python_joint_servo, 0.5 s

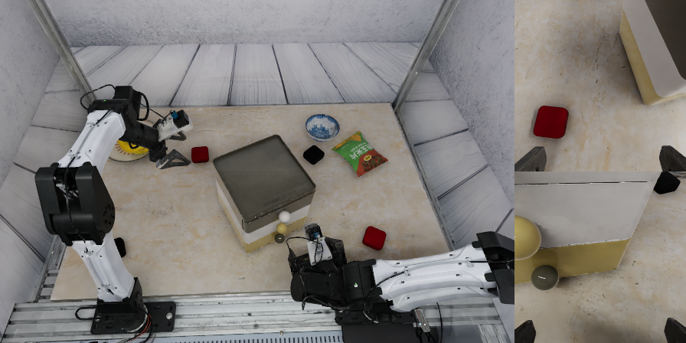R joints 87 55 20 -34 54 56, 144 -145 80, 82 17 -55, 27 -96 11, 96. L joints 0 109 96 -64 44 73, 401 192 179, 17 -69 -70, -98 -22 -2, 84. Camera -155 15 867, 57 -3 -82, -4 -100 2
right.servo_j([1.512, 0.952, 0.356, -0.588, 0.941, 0.977])
right.gripper.move(0.096)
left.servo_j([0.000, 1.903, 1.677, -1.120, 0.761, 1.272])
left.gripper.move(0.084)

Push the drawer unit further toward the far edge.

right.servo_j([1.561, 1.107, 0.206, 0.131, 1.067, 0.672])
left.servo_j([0.059, 2.223, 1.980, -1.280, 0.793, 1.486])
